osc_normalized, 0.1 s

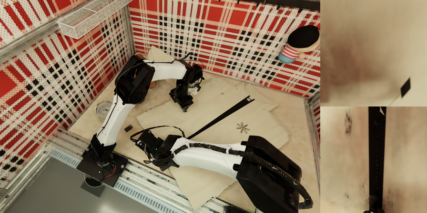R 107 88 29, 29 19 -94, -52 -79 -32, 9. L 391 99 40, 2 -2 -100, -56 -83 1, 72. Camera -116 -7 700, 55 24 -80, 40 -92 0

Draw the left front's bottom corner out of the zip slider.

[0.000, 0.000, 0.000, 0.000, 0.000, 0.000, 1.00, -0.078, -0.046, 0.001, 0.006, 0.009, -0.007, -0.52]
